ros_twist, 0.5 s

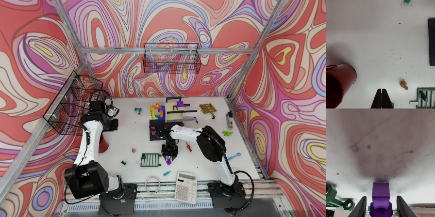R 177 14 20, -39 4 -92, -11 -99 0, 39. L 309 347 201, 40 -5 -91, 0 -100 5, 0. Camera -123 65 890, 64 -2 -77, -2 -100 1

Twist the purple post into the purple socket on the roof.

right_twist: {linear: {x: -0.001, y: 0.000, z: 0.006}, angular: {x: 0.00, y: 0.00, z: 0.00}}
right_gripper: {position: 0.000}
left_twist: {linear: {x: 0.000, y: 0.000, z: 0.000}, angular: {x: 0.00, y: 0.00, z: 0.00}}
left_gripper: {position: 0.000}
